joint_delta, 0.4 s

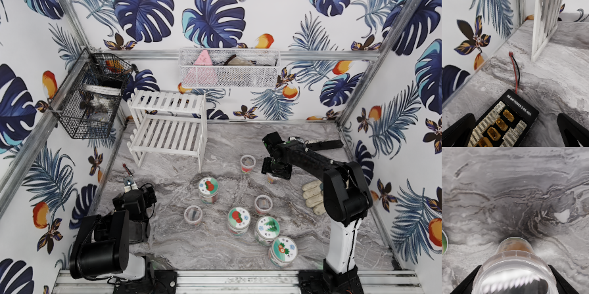R joints 22 116 85 -47 10 38, 407 -173 49, 24 -8 -97, -29 -96 1, 70. L joints 9 84 9 49 -16 -2, 312 405 59, 80 42 -43, 42 -90 -10, 94. Camera -118 61 892, 62 0 -78, 0 -100 0

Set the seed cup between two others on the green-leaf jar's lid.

R524411493408506531496
